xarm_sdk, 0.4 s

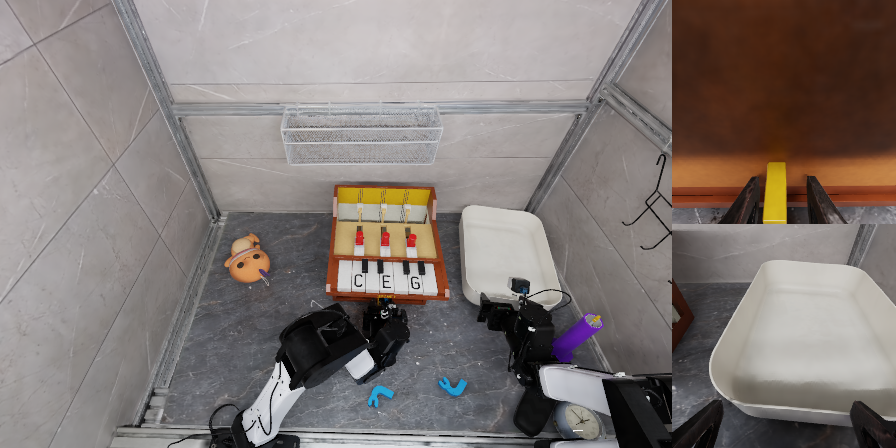R 370 -293 98, 93 -7 -35, -6 -100 5, 94. L 377 23 50, 98 1 -21, 1 -100 -1, 35. Camera -102 92 877, 67 7 -73, 8 -100 -2
right.set_servo_cartesian([369.7, -292.9, 97.5, 172.6, -69.1, 3.5])
right.set_gripper_position(850)
left.set_servo_cartesian([376.8, 22.6, 50.4, -177.8, -78.2, -1.8])
left.set_gripper_position(313)

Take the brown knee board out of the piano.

left.set_servo_cartesian([378.0, 23.7, 50.7, -179.2, -78.3, -0.2])
left.set_gripper_position(0)
